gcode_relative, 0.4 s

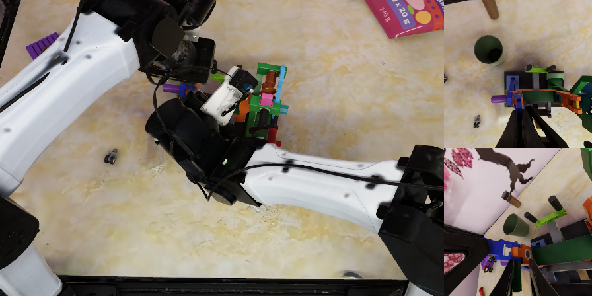R 352 64 146, 90 13 -41, -22 -69 -69, 22. L 376 75 199, 43 -10 -90, -22 -98 1, 7. Camera -2 12 712, 41 1 -91, 1 -100 -1

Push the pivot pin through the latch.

T1 G91 G1 X-14.4 Y-7.1 Z4.7 A-0.4 B0.2 C-0.6 S21.7
T2 G91 G1 X-1.3 Y-0.1 Z0.4 A0.0 B-0.1 C-0.1 S0.0
